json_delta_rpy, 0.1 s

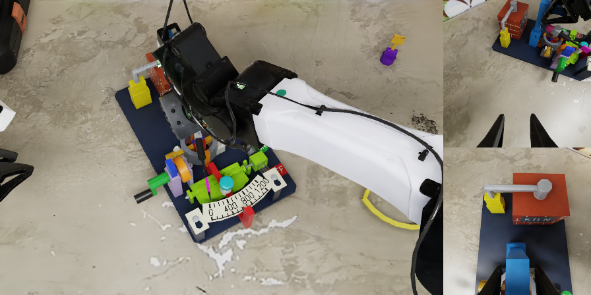R 395 49 123, 55 27 -79, 47 -88 3, 38. L 261 267 184, 55 -48 -68, -65 -76 1, 28. Camera 11 17 709, 46 -3 -89, -3 -100 2

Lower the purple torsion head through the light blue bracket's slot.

{"right": {"position": {"x": -9.3, "y": -4.8, "z": 6.2}, "rotation": {"roll": -0.7, "pitch": 0.7, "yaw": 0.1}, "grip": 0.41}, "left": {"grip": 0.31}}
